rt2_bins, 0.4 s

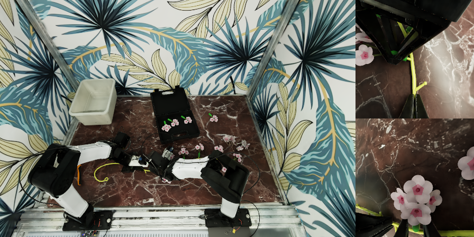R 234 24 19, 40 37 -84, -31 -81 -50, 20. L 225 96 14, -15 -63 -76, -97 23 0, 4. Camera -99 -74 880, 60 -2 -80, -2 -100 1

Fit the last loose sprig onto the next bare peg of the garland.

0 117 113 152 128 128 130 202 129 123 134 124 127 128 255
